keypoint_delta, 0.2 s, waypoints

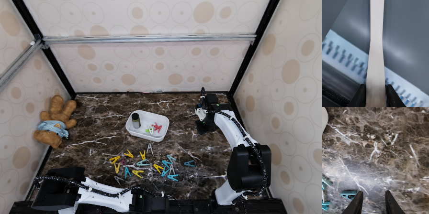R 209 738 462, -6 97 25, 96 -1 28, 35. L -40 865 67, 20 94 -29, -83 0 -56, 31. Camera 883, 0 77 64, 100 0 0

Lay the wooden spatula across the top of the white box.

R500500500496500499504500502 L495491500504502507494502499
